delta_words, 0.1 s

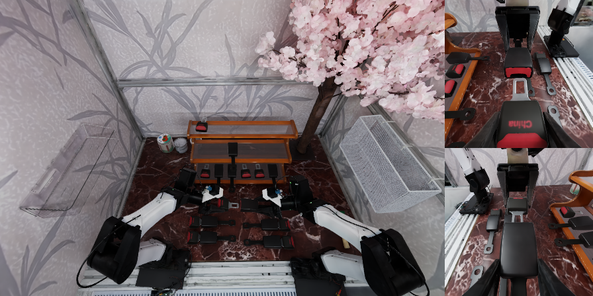R 138 760 313, -94 34 6, 7 1 100, 46. L -11 760 320, 90 42 -7, -7 -1 -100, 50. Camera 905, -1 77 63, 100 1 0

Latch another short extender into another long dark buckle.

R tipaway 0 close 46 L right 7 down 2 away 5 ccw 2 tipleft 1 close 42
